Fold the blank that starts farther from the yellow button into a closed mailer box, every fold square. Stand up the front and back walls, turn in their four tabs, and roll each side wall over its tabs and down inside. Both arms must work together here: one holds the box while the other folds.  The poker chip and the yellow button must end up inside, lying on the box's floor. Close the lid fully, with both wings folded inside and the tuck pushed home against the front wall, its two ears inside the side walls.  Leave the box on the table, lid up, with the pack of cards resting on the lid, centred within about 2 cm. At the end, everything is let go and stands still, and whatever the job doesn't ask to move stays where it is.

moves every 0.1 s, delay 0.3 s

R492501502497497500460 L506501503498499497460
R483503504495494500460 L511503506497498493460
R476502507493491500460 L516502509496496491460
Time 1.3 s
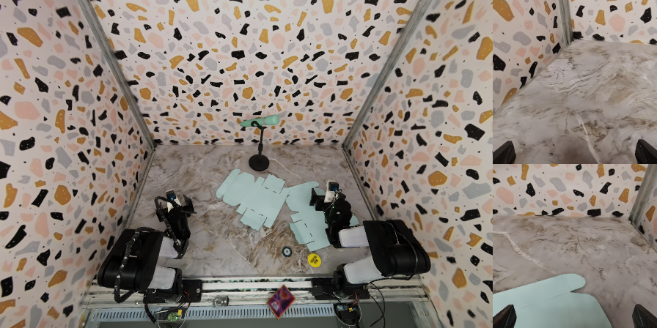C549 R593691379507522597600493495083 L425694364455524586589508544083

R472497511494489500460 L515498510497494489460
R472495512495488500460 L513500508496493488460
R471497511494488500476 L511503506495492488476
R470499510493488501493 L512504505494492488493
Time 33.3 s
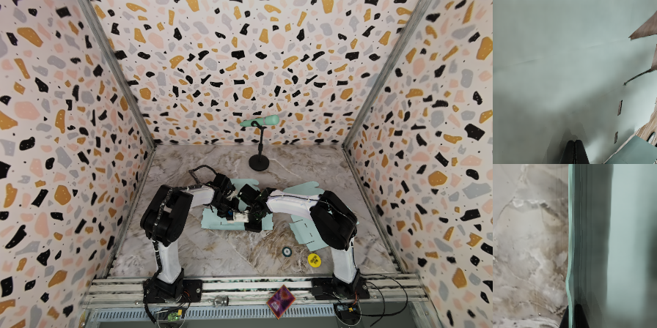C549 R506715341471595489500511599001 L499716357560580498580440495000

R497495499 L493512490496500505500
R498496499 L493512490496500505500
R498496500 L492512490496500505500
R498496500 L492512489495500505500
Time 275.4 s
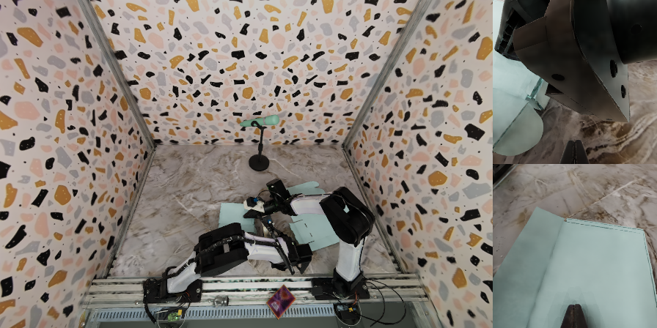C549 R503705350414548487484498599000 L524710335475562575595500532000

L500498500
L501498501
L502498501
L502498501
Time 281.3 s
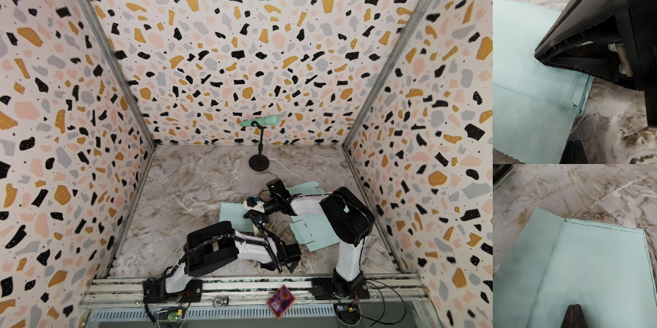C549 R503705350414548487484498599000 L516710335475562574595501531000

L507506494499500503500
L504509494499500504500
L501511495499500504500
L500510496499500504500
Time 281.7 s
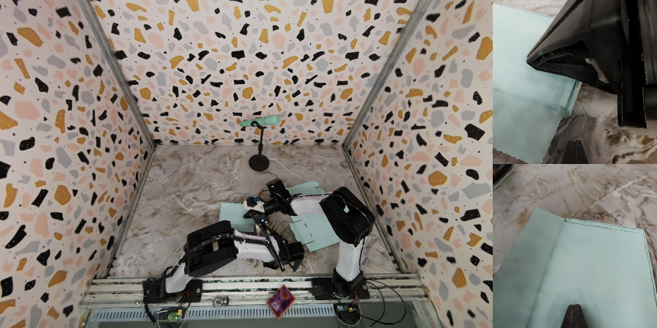C549 R503705350414548487484498599000 L519707335477562575595499531000

L501510496499500503500
L501510496499500503500
L501509497
L501505498
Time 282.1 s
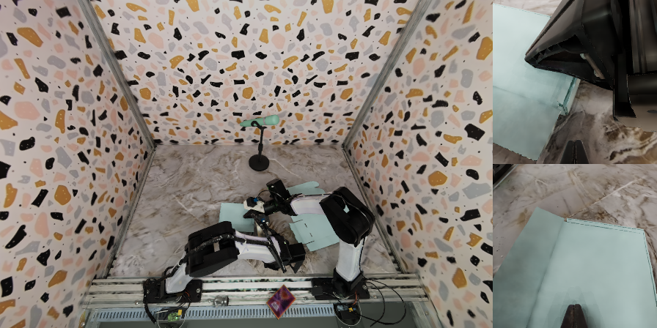C549 R503705350414548487484498599000 L519708335476562574595500531000

hold
hold
hold
hold
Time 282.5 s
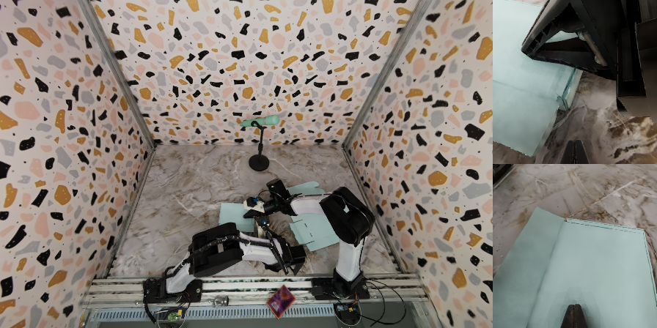C549 R503705350414548487484498599000 L519710334475562574595502531000

hold
L497501488
L495502476
L493502477501503500526
L490503485502506501526
L487502496503507501518
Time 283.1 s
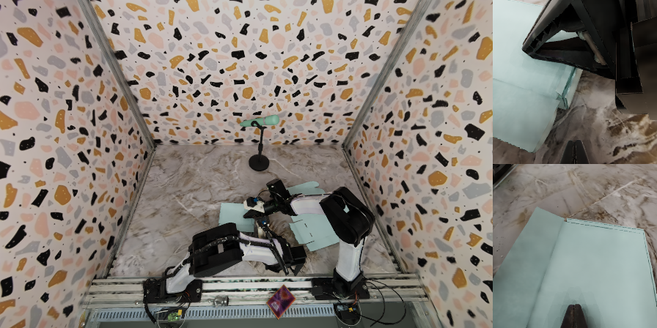C549 R503705350414548487484498599000 L519710332476562575595501530000

L493495502504508498500
L501488503506511495500
L504487503506512495500
L504489503507513496500
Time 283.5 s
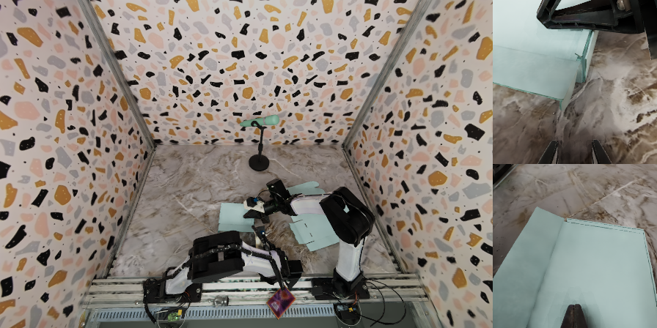C549 R503705350414548487484498599000 L515714327477560576597507524025

L505491502507513496500
L504491502507513496500
L505490502507513496500
L506489502507513495500
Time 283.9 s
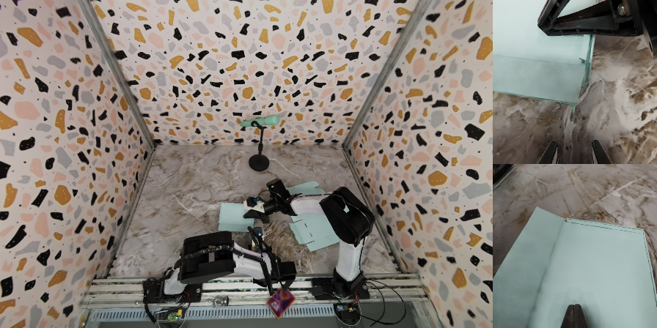C549 R503705350414548487484498599000 L513713327487557581599506512025

L506489502507513495500
L507490509506509495500
L508490515504506495500
L509489516504503494500
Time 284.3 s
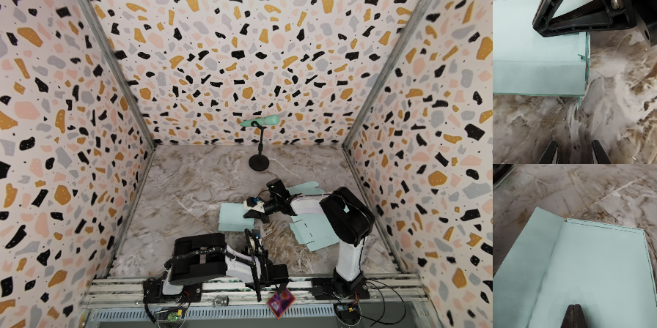C549 R503705350414548487484498599000 L511714326495555584600506502025

L506489517503502495500
L505489515503501495500
L505489515502501495500
L504490513502501495500
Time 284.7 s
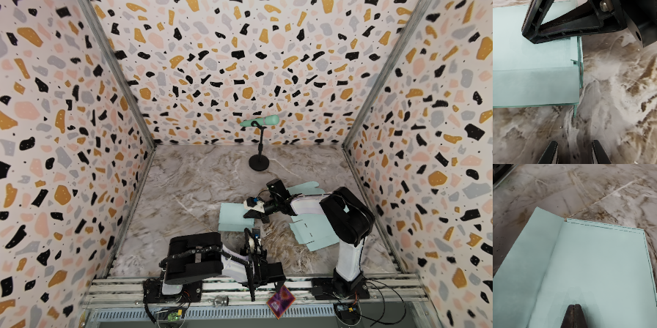C549 R503705350414548487484498599000 L512714329499553585600507497025

L504490513502501495500
L504491512501501495500
L504490511501500495500
L504491508501500495500
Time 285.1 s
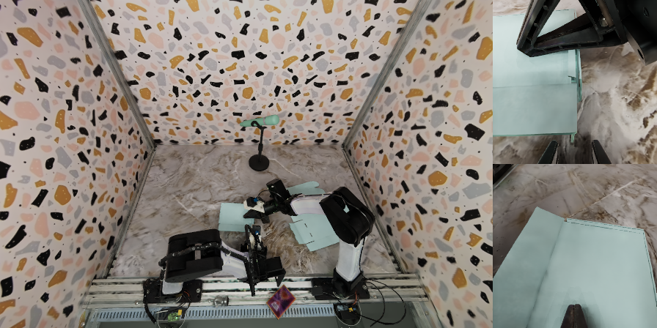C549 R503705350414548487484498599000 L512714332499552585600507496025

L504491505501501494500
L504491504501501494500
L504492504501501494500
L503491504500500494500
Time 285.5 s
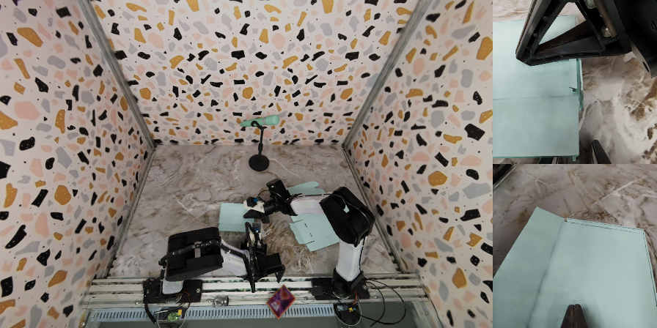C549 R503705350414548487484498599000 L513714334499552586600507496025

L503492503500500495500
L503496502500500497500
hold
L500503499
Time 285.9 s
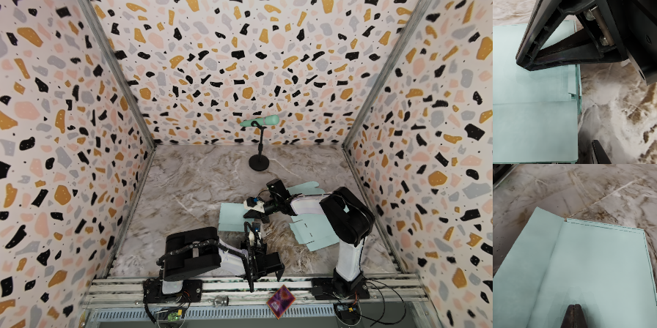C549 R503705350414548487484498599000 L513711335501551586600504497025

L499503499
L499502499
L499502500
hold
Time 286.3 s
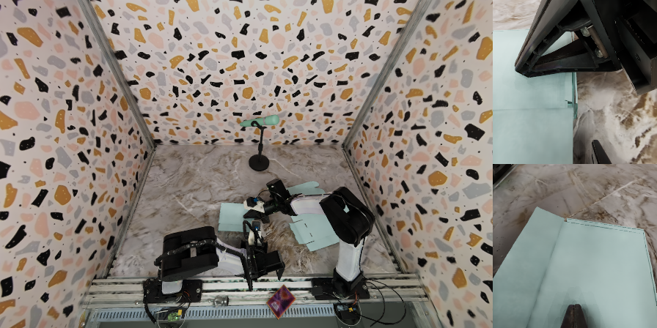C549 R503705350414548487484498599000 L514711335502551586600502496025

L499501500500500500485
L499501500500500500485
L499501500500500500491
hold
hold
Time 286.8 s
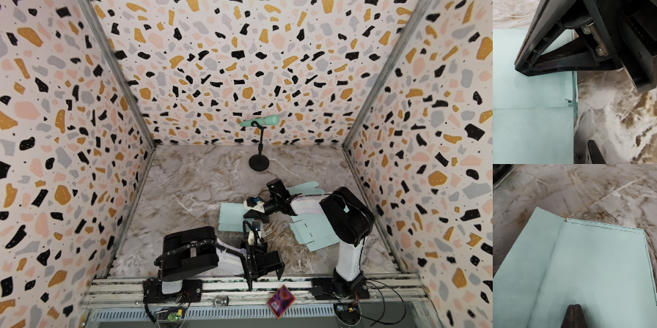C549 R503705350414548487484498599000 L513711335502551586600502496011

hold
L500500500500500500495
L500500500500500500495
hold
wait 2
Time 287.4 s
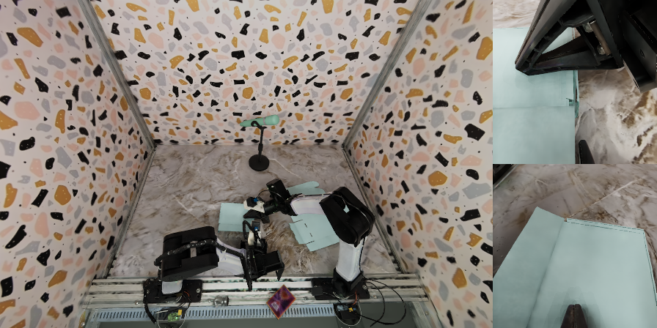C549 R503705350414548487484498599000 L513711335502551586600502496002

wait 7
L500500500500500500522
L500500500500500500522
L500500500500500500512
hold
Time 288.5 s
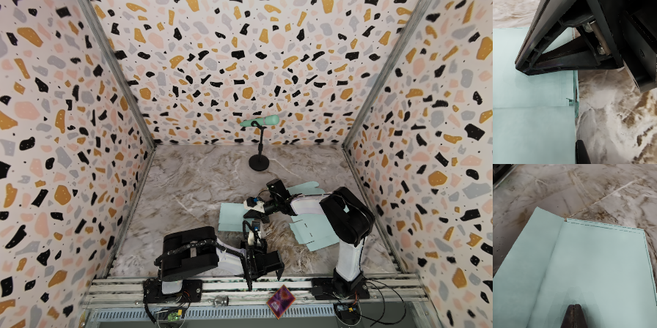C549 R503705350414548487484498599000 L513711335502551586600502496011

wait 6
L500500495
L499500489
L499499479
L498498472
L494485474
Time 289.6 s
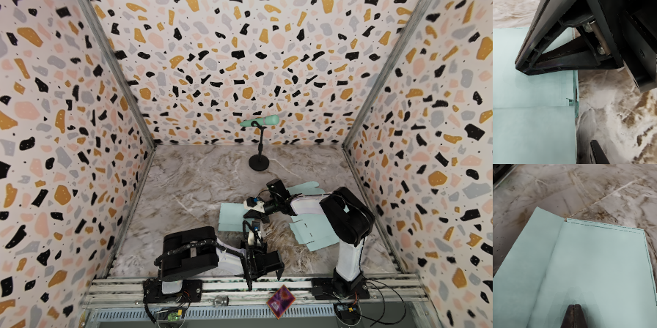C549 R503705350414548487484498599000 L513711335502551586600502496023

L490472482
L485465495499497497477
L484464503497497495477
L482469507494498495492
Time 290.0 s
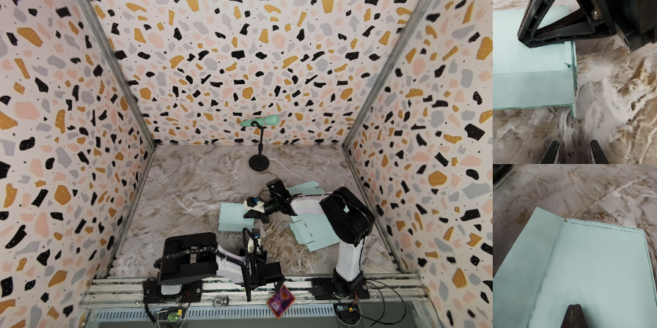C549 R503705350414548487484498599000 L512710326504554584600503494016

L478478508491499497500
L477491511489501499500
L479500515489503499500
L482505518488504498500
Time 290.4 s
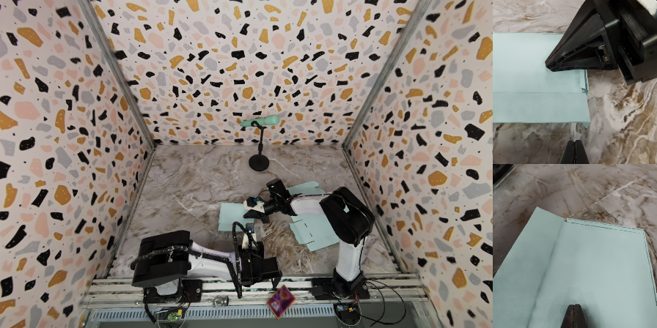C549 R503705350414548487484498599000 L507699329506557582600493498000

L487506519488505496500
L498507509492506495500
L506511500496506496500
L510513493498506498500
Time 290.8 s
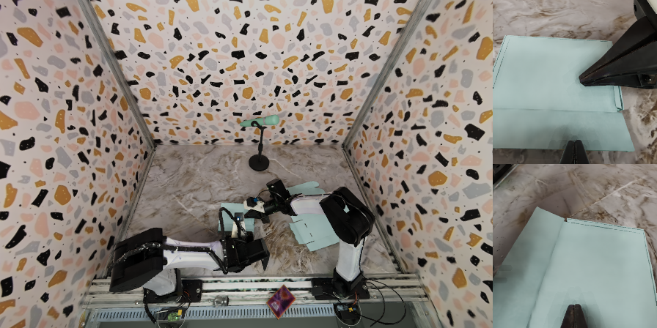C549 R503705350414548487484498599000 L499700335505565576600492501000

L510512493499504498500
L509511494500503498500
L508511495
L507510496
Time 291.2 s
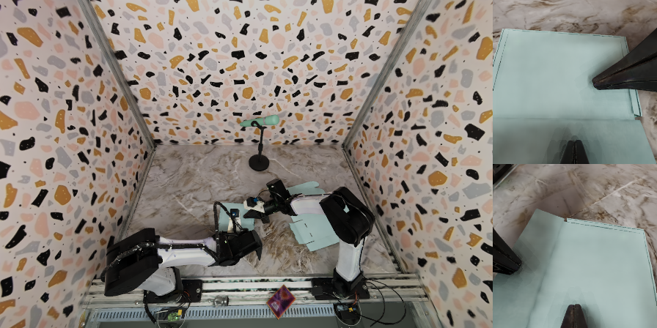C549 R503705350414548487484498599000 L498703336508568573599490499000

L507510498
L506510499
L506510500
L506509500
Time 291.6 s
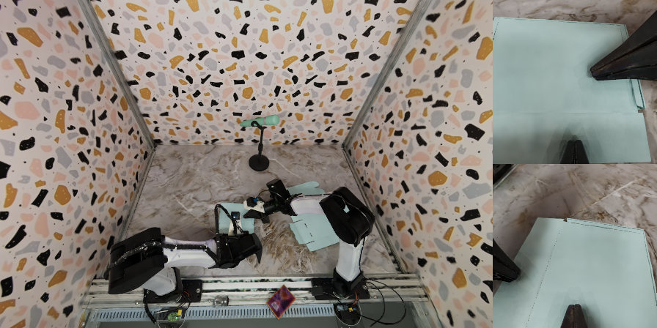C549 R503705350414548487484498599000 L498706335509568573599490497000

L506506500
L506503500
L505502499
L505502499
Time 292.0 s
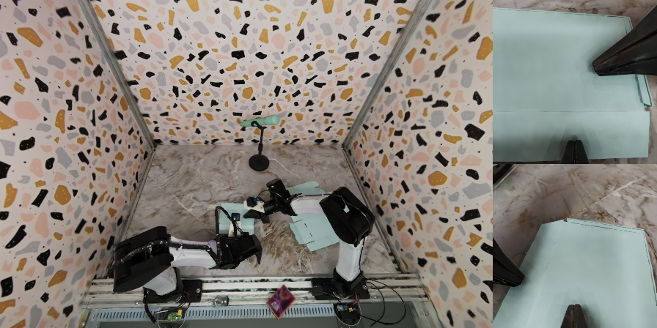C549 R503705350414548487484498599000 L499709335509568573599489497000

L504502498
L504502498
L503502499
L502501499
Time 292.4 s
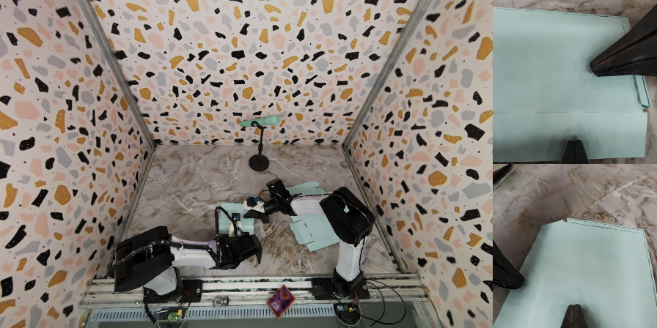C549 R503705350413548487484498599000 L499709335510567573599488497000

L502501499
hold
hold
hold
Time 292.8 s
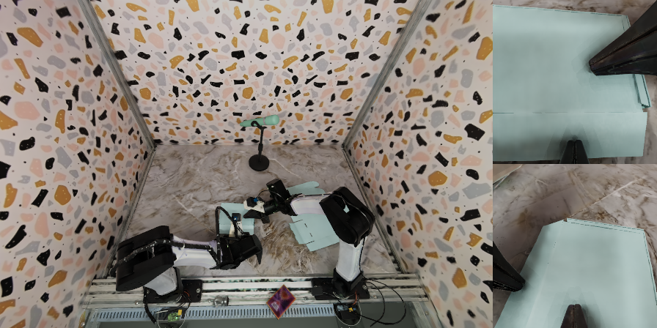C549 R503705350413548487484498599000 L500709335510568573599488497000

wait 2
L500503502
L501507504
L501508505
L501507506
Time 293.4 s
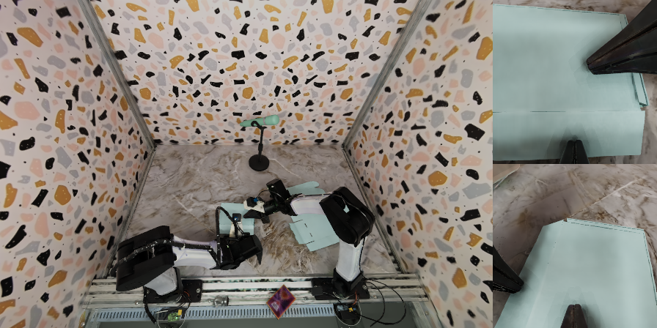C549 R503705350413548487484498599000 L500709335511567573599488497000

L501504508
L500503510
L499503511
L499503511
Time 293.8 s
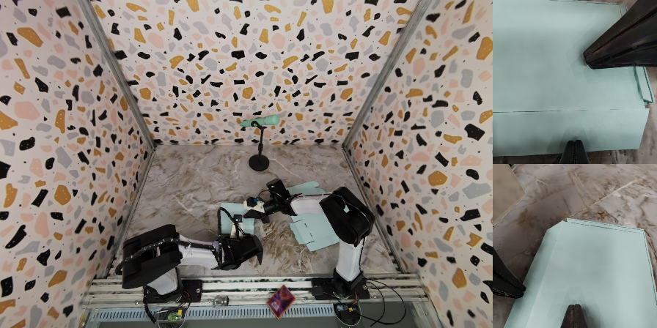C549 R503705350413548487484498599000 L501712335511568573599489495000

L499502511
L499501512
L499500512
L499499511
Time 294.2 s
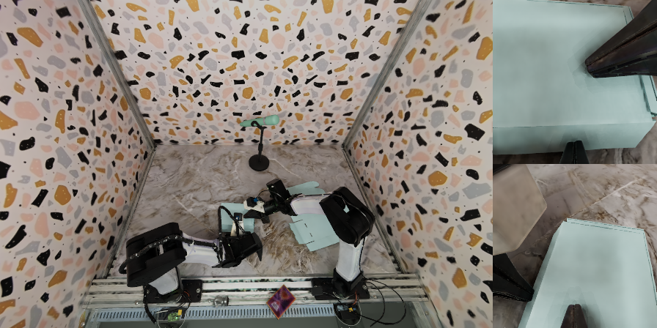C549 R503705350413548487484498599000 L501713338511568573599489495000

L500499508
L501498505
L501498504
L500498504
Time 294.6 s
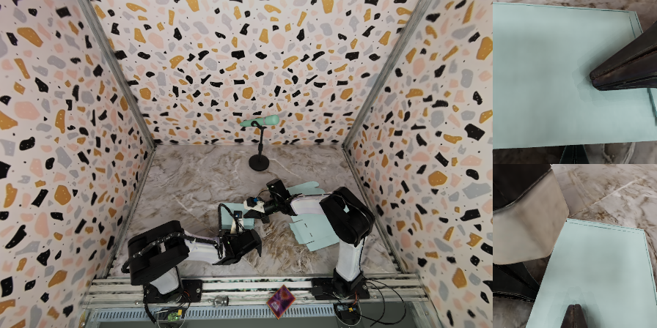C549 R503705350413548487484498599000 L500714340511568572599489495000

L500498504
L500498504
L500498503
L501498502
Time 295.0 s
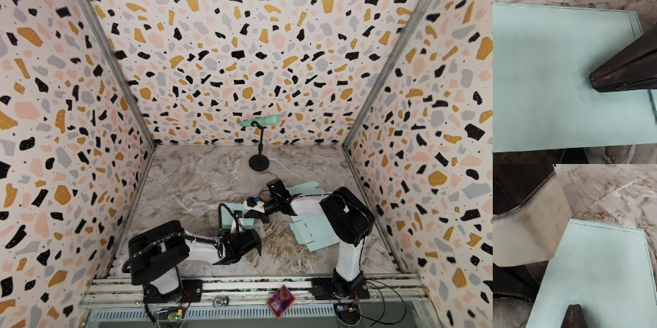C549 R503705350413548487484498599000 L500714340511568572599489495000

L501498502
L501498502
L501498502
L501498502
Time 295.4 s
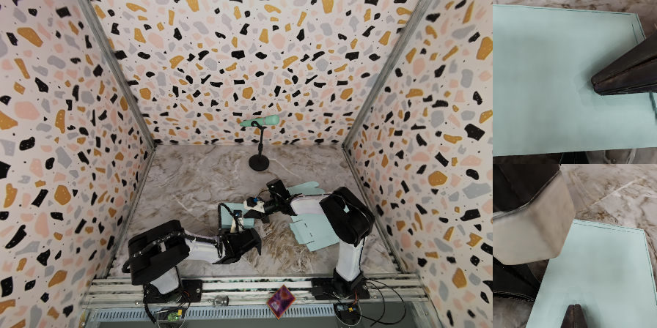C549 R503705350413548487484498599000 L500714341511568572599489496000

L501498502
L501498502
L501498502
L501498502
L501498502
L501495487500498500500
L501491472500497500500
L500492474501497500500
R501491501500504499500 L490488478498498500500
R501480502500507499500 L478485488496497499500
R502470503500510499500 L474480490495498499500
R500460507501512500500 L474481488493499499500
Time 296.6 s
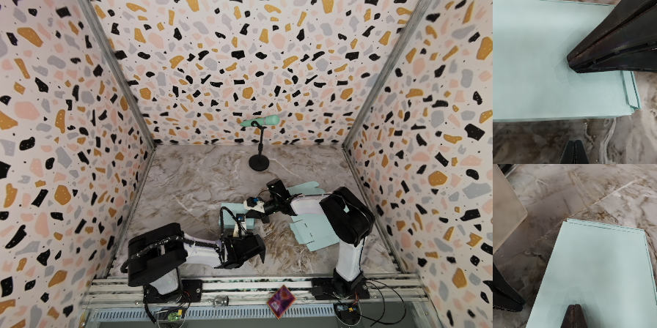C549 R503705350413548487484498599000 L503712335512568572599487495000

R505459509505511501500 L473489484490501502500
R509459510508509501500 L473493482489502503500
R515463509509507501500 L475492482488503502500
R517466508509506500500 L477489482488503501500
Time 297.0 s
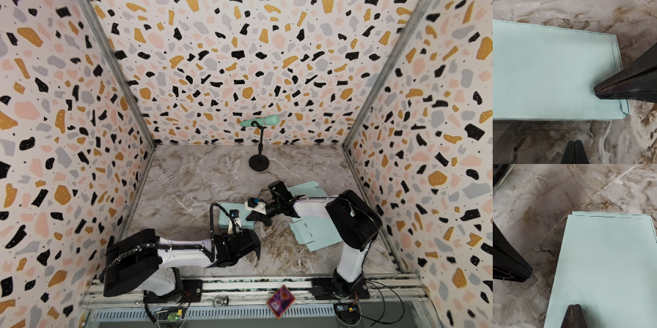C549 R507703347416554489492507599000 L498702335514568572598481499000

R519468509510506500500 L476494486490507502500
R520468509511505500500 L475500488492511503500
R520468509512504500500 L473506490493514504500
R520469509512504500500 L473512489493516505500
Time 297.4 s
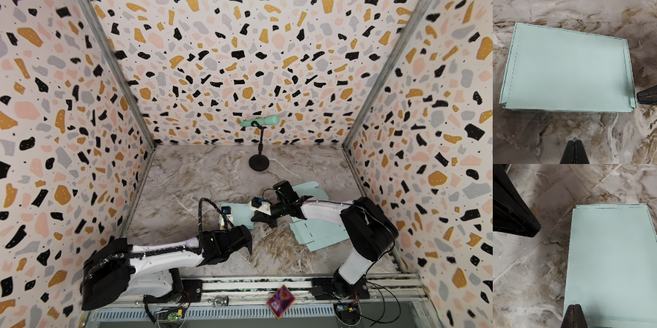C549 R513700344420559493498510599000 L492696334516573567597477501000

R515472496514498496540 L469514489493520505500
R510475483516493493540 L467513490492524504500
R503477486515492494540 L476512488493523504500
R502480480515490493540 L480512486493527503500
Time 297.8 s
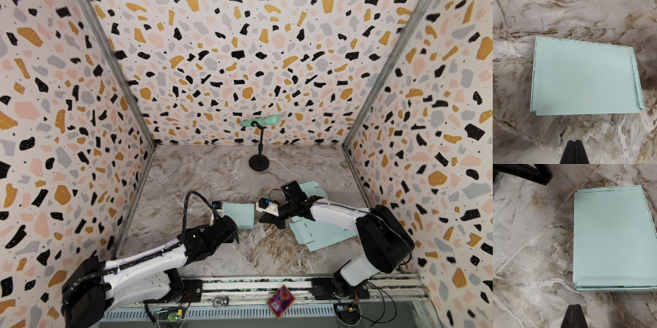C549 R521698341424564495501509600015 L483694336522574564597476494000

R503483478515489492537 L481514485492530503500
R501481485515491494517 L483514485493525502500
R501480482516491494500 L486511484493528500500
R502482480516490493500 L488508484493533498500
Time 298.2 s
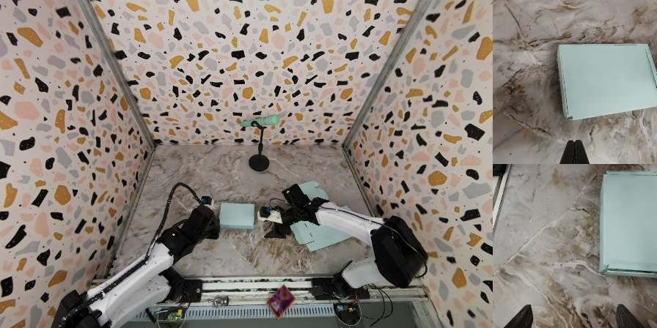C549 R525697329434575490489504599081 L468693339527576558596478484000

R500482485515492495500 L489505487495527497500
R501483483515491494500 L492499489496529496500
R502484481514491493500 L494496488497533494500
R499483486513492496500 L494494491499526494500
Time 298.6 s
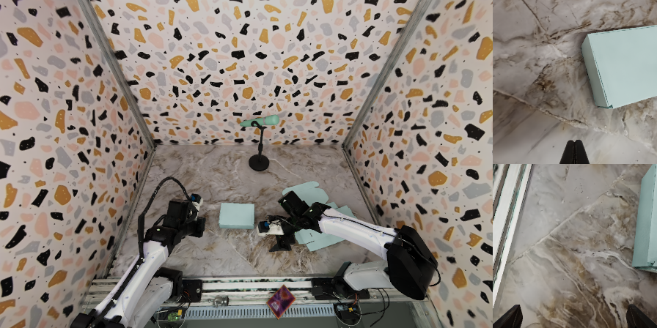C549 R527697319445583487478501597083 L458696340534581548593478471000

R498481484514492496500 L506496489500521494500
R497481482515492495500 L519498483500518494500
R494480487514493498500 L519496485500512493500
R493478485513493498500 L516496488500508494500
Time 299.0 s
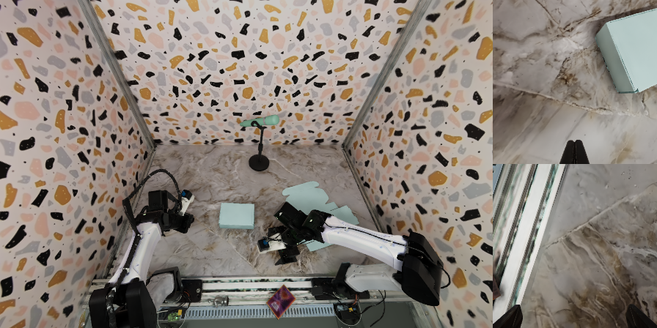C549 R531698308460590485466500594083 L452696340542582540587477456000

R492477485513494497500 L515496490499506494500
R488475489512495500500 L515497490499505494500
R489476485512495500500 L512497492499504495500
R491479481511495498500 L509498494499503496500
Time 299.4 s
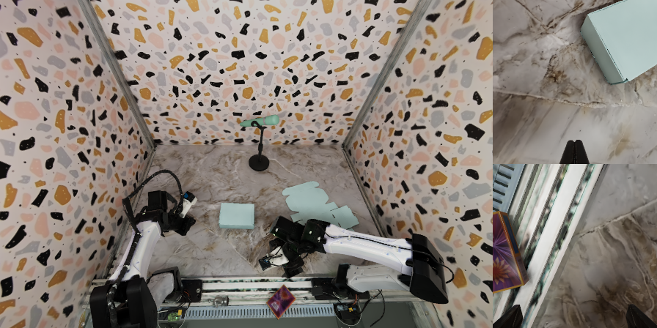C549 R535699299474595486454500589083 L453695339545581538584477451000

R488479484510496501500 L505500496499502497500
R487480483509496500500 L502501497
R487481485509498501500 L501502499
R485482482508496501500 L500502499
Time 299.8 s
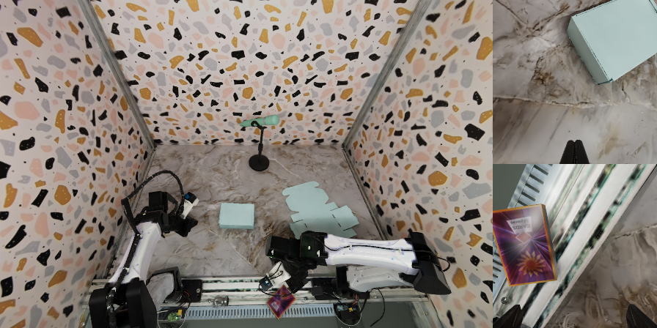C549 R538698288488599491443501582083 L456694337550579536581473448000

R484482489506499504500 L499502500
R483482492505500505500 L499502500
R483482492505500506500 L499502500
R481483490504499507500 L499502500
